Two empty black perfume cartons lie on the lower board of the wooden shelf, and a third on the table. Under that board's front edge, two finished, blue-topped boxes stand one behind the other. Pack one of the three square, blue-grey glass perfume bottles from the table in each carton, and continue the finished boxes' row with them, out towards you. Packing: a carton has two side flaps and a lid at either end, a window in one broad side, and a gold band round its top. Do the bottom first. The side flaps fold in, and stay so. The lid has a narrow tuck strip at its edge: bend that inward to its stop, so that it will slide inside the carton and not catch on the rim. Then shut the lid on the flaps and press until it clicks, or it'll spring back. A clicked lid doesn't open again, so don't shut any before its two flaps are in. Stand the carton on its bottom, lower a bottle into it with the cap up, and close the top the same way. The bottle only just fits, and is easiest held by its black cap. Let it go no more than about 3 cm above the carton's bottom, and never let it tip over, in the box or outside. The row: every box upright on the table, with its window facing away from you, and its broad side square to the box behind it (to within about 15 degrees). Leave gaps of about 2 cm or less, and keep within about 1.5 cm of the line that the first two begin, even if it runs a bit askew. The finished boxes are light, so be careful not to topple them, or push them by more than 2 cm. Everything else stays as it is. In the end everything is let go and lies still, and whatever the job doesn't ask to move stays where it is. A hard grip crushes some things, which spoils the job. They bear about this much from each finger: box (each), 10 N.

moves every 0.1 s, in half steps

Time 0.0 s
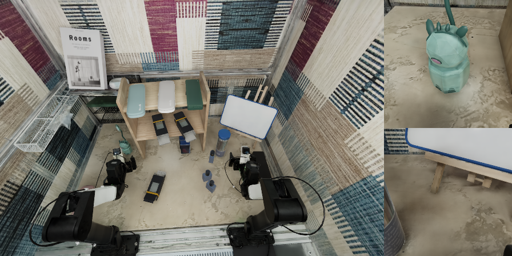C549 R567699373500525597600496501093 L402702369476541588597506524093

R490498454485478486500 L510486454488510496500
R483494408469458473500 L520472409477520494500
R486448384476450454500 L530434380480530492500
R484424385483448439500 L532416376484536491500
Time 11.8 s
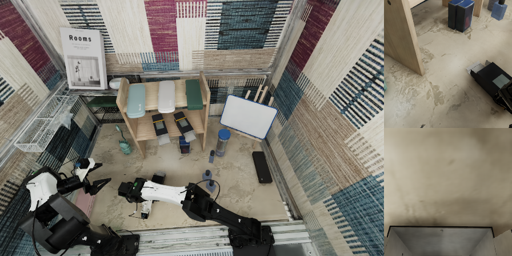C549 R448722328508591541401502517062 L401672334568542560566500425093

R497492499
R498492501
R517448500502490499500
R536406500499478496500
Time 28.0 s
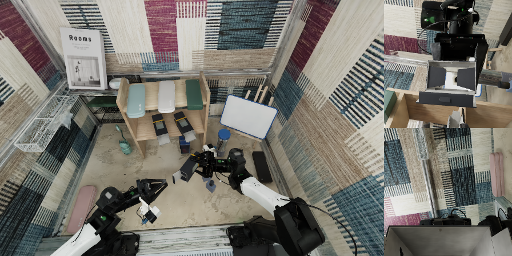C549 R497661337401501510500599483061 L475657314591495540510599489022

L510506522496500505500
L509496520498500504500
L508482519
L506472520504500499500
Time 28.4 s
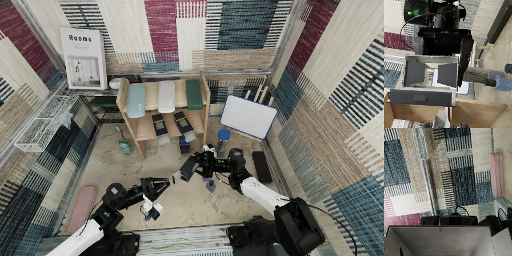C549 R497661337401501510500599483061 L476661317591501541506598483022

L506470520504500499500
L505470514506500498500
L503470508508500497500
L501472504508500497500
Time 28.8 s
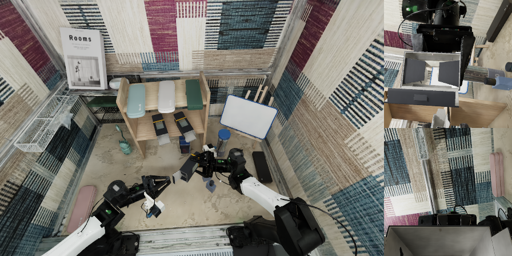C549 R497661337401501510500599483061 L477661318591502541505598482022

L501472504508500497500
L501472504508500497500
L502472503508502497500
L502478503506502498500
L499488503
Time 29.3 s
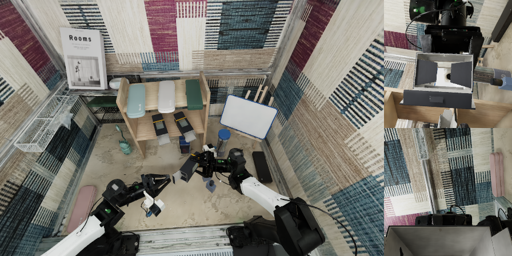C549 R497661337401501510500599483061 L477658319591500541507599485022

hold
hold
L502498496
hold
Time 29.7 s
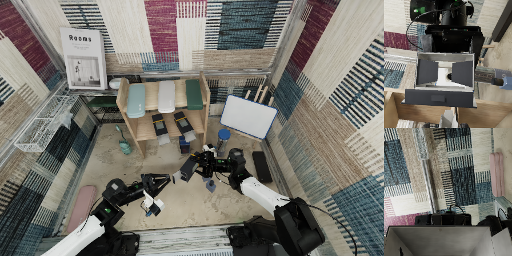C549 R497661337401501510500599483061 L477657319591500541506599485022

hold
hold
L514498500498504501495
L528498502495510503495
L534498493497512502495
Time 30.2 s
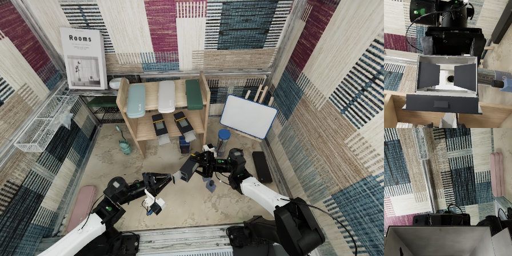C549 R497661337401501510500599483061 L479657320592502539505599484017

L534498479498516501495
L530498470497516499495
L530490470499514498495
L532492480497514499495
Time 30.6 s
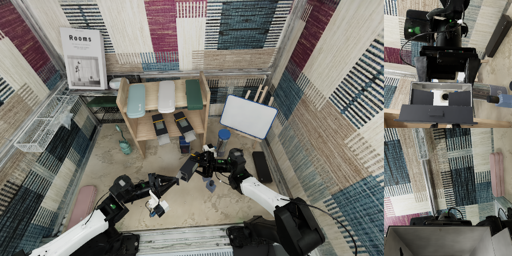C549 R497661337401501510500599483061 L484657316595503531503598482010

L534498486497512502500
L533500499495508503500
L534500501495508503500
L529500507495506503500
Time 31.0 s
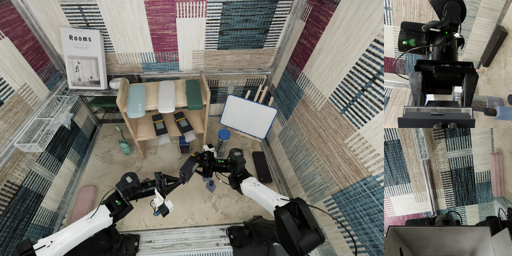C549 R497661337401501510500599483061 L490657316596506526499598479006

L527502511495504503500
L516504516497500502500
L508506519497498502500
L500506524497494502500
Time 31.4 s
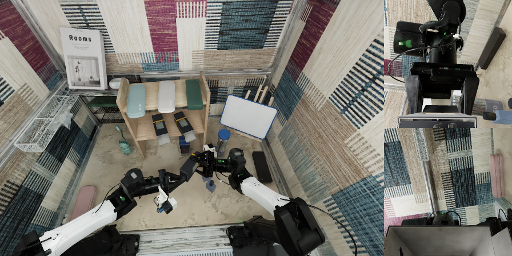C549 R497661337401501511499599483061 L493657318597508524498597478006

L498508528497492502500
L495508525497490502500
R497500495 L496508522498490501500
R497500492 L496508519498490501500
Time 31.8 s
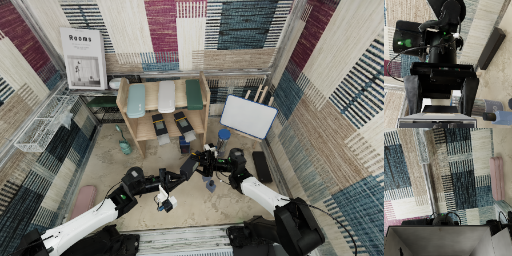C549 R498661338401501513499599483061 L493657319597508523497597477006

R497500492 L496508519498490501500
R497500492 L493504505500494500500
R497500492 L492502488502496499500
R497500492 L479498473504496495500
R497500495 L465496459509496492500
L447504466509490492500
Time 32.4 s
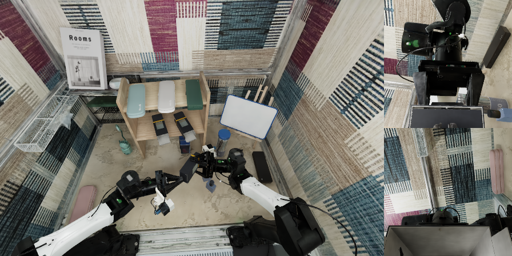C549 R497661335400501508500599483061 L489655316597504525501598481006

R502500511502506499500 L441510477509486492500
R503500515500508500500 L446514491507484495500
R502500513500508500500 L464518500503488498500
R503500512499508498500 L472520502502490499500
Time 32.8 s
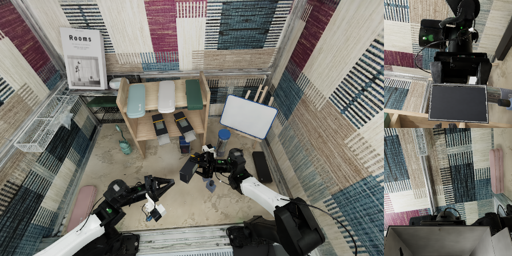C549 R497661336400501508500599484061 L482653313595497531507599488006

R502500511499506498500 L472526502500490500500
R503500508 L470526502500490500500
R503498505 L474520501500492500500
R501496502 L477516499500492500500
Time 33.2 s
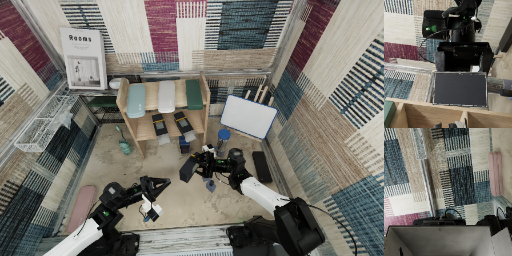C549 R497662336400502510501599483061 L478653314593494536510599491006

R500494500 L480522499498494501500
R500494500 L480528499498494501500
R500494500 L481530501497494502500
R500494500 L488528496
